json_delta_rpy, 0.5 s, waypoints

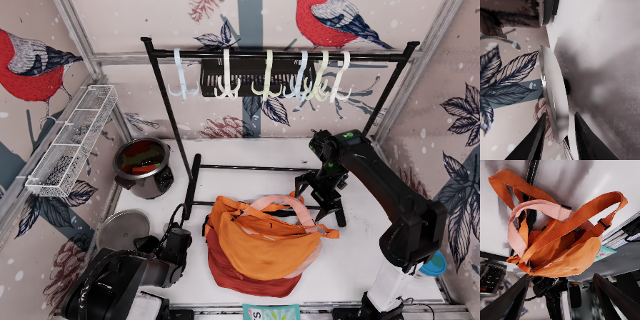R 273 -140 193, -19 32 -93, -87 -49 1, 89. L 219 397 44, 49 81 -34, -19 -28 -94, 37. Camera -131 62 882, 65 0 -76, -1 -100 -1

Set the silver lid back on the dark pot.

{"right": {"position": {"x": -3.3, "y": -1.4, "z": 0.0}, "rotation": {"roll": -0.6, "pitch": 0.8, "yaw": -0.1}, "grip": 1.00}, "left": {"position": {"x": 3.6, "y": -0.7, "z": -1.9}, "rotation": {"roll": -0.9, "pitch": 0.3, "yaw": -0.9}}}
